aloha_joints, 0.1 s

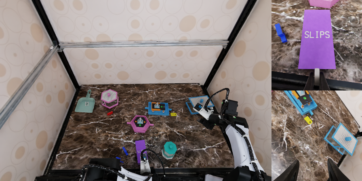R joints -17 73 64 -47 -23 -65, 329 -337 197, 60 23 -77, 70 -62 36, 51. L joints -94 112 67 -57 -45 -107, 97 4 39, 71 10 -70, 14 -99 0, 8. Camera -109 38 907, 67 2 -74, 2 -100 -1
[-1.634, 1.960, 1.165, -0.989, -0.777, -1.871, 0.09, -0.296, 1.277, 1.122, -0.824, -0.408, -1.132, 0.55]

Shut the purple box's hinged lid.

[-1.627, 1.974, 1.167, -0.999, -0.785, -1.880, 0.01, -0.296, 1.277, 1.122, -0.824, -0.408, -1.132, 0.55]
